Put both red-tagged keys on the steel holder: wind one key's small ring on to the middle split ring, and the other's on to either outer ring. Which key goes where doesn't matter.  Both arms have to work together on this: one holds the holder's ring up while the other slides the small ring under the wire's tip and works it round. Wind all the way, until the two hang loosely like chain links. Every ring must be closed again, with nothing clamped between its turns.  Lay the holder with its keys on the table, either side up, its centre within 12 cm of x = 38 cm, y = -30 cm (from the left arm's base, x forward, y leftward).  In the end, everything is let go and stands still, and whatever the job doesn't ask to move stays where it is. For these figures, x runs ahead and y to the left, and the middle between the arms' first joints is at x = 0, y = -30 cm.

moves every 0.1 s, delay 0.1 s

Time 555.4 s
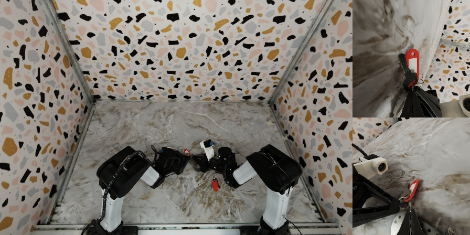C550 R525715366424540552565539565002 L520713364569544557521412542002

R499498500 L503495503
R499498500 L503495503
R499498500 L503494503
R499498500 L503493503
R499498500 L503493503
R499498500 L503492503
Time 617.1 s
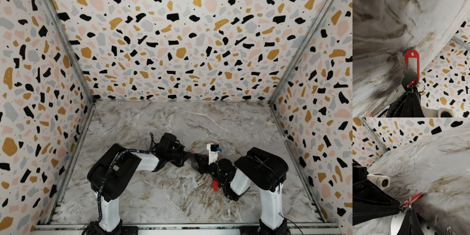C550 R527710367438522575574547548002 L522708365577554535519429567002

R500502500 L489499491
R500503500 L489501491
R501503500 L491502491
R501502500 L493503492
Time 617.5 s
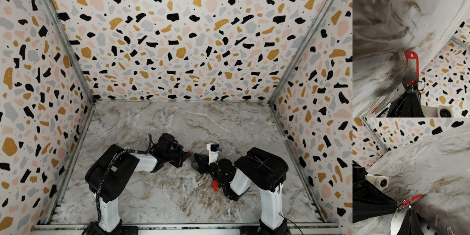C550 R527710367437523575574547548002 L521708365577553536519428567002

R501502500 L494503492
L494502492
L494502493
L494502493
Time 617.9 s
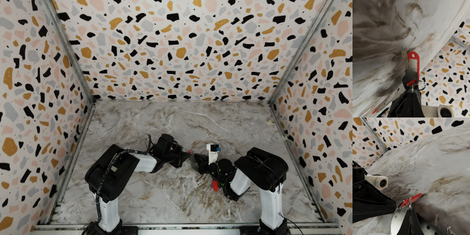C550 R527710366437523574574547548002 L520708364577553536519428567002

L495501493
L496501494
L498500496
L498500498
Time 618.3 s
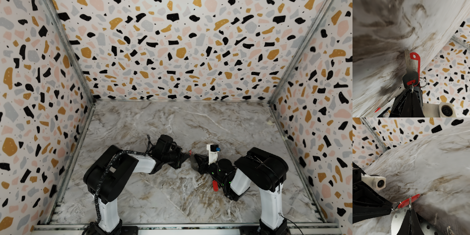C550 R527711366437524574574547547002 L519708363577553535520428566002

hold
hold
hold
hold
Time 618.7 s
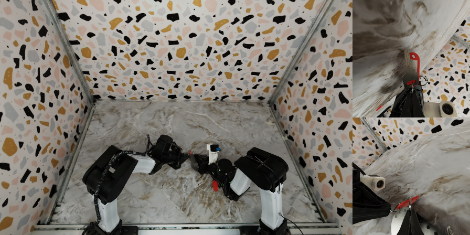C550 R527710366438524574574547547002 L519708363577554535520428566002

R500501500500500499500
R500503500500499498500
R501506500500499495500
R501508499499498492500
